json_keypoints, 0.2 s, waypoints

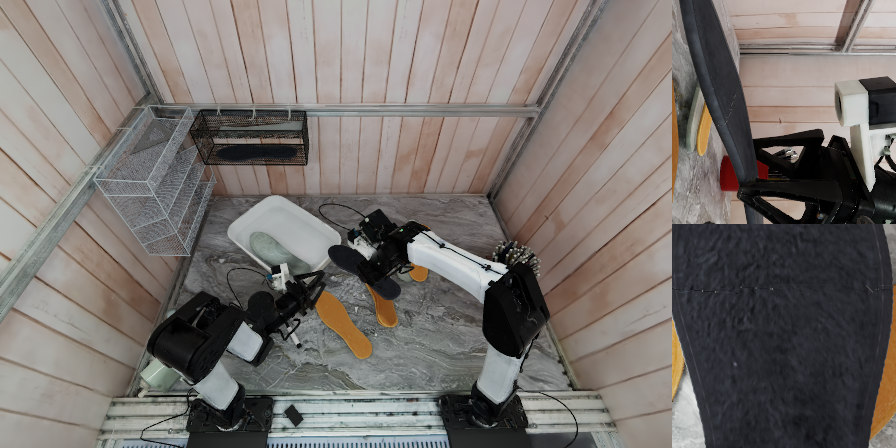R 329 -51 126, 22 23 -95, 67 -74 -2, 61. L 291 90 153, 67 -74 -1, 2 0 100, 55. Camera -122 49 892, 64 0 -77, -1 -100 0
{"right": {"points": [303.4, -77.9, 239.9, 302.3, -20.7, 127.0, 356.5, -80.3, 125.0]}, "left": {"points": [211.2, 178.9, 154.2, 291.9, 89.4, 190.2, 290.7, 89.6, 115.0]}}

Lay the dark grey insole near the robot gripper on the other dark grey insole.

{"right": {"points": [299.5, -69.6, 263.3, 321.8, -24.8, 152.5, 347.3, -55.1, 152.4]}, "left": {"points": [211.8, 179.6, 154.2, 292.1, 89.9, 189.9, 290.7, 89.9, 115.4]}}
